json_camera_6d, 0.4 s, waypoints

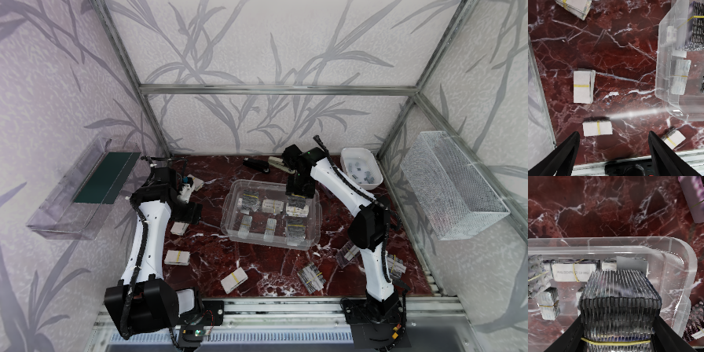R 134 77 890, -2 51 86, 99 14 -6, 57. L -266 140 781, 3 37 93, 99 11 -8, 79. Camera 883, 1 -63 -77
{"right": {"position": [0.134, 0.077, 0.890], "rotation": [0.151, -0.847, 0.510, 0.988, 0.140, -0.060], "gripper": 0.057}, "left": {"position": [-0.266, 0.140, 0.781], "rotation": [0.127, -0.924, 0.360, 0.991, 0.107, -0.076], "gripper": 0.079}}

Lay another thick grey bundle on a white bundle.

{"right": {"position": [0.141, 0.099, 0.937], "rotation": [0.137, -0.827, 0.545, 0.990, 0.122, -0.064], "gripper": 0.016}, "left": {"position": [-0.266, 0.140, 0.781], "rotation": [0.128, -0.924, 0.360, 0.991, 0.108, -0.076], "gripper": 0.080}}
